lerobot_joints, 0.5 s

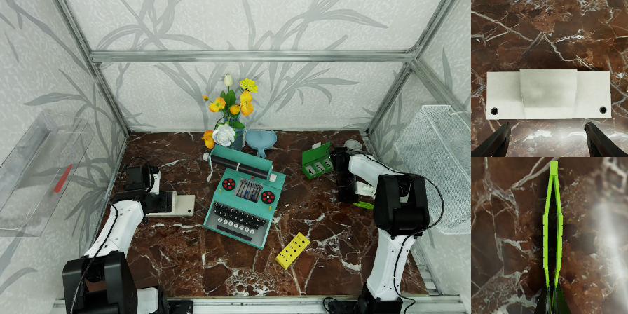R joints 1 124 88 -61 23 107, 372 -362 14, -10 -39 -92, -97 26 0, 8. L joints 10 80 51 -33 3 7, 324 345 93, 46 0 -89, 2 -100 1, 78. Camera -79 74 873, 61 0 -79, 0 -100 0
{"right_j1.pos": 1.1, "right_j2.pos": 123.5, "right_j3.pos": 87.9, "right_j4.pos": -60.9, "right_j5.pos": 22.7, "right_j6.pos": 107.1, "right_grip.pos": 8, "left_j1.pos": 10.3, "left_j2.pos": 79.6, "left_j3.pos": 50.7, "left_j4.pos": -33.0, "left_j5.pos": 3.1, "left_j6.pos": 7.0, "left_grip.pos": 81}

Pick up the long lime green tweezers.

{"right_j1.pos": 2.6, "right_j2.pos": 115.0, "right_j3.pos": 87.4, "right_j4.pos": -56.3, "right_j5.pos": 16.8, "right_j6.pos": 89.5, "right_grip.pos": 0, "left_j1.pos": -3.9, "left_j2.pos": 76.3, "left_j3.pos": 63.9, "left_j4.pos": -49.8, "left_j5.pos": 15.1, "left_j6.pos": -28.4, "left_grip.pos": 42}
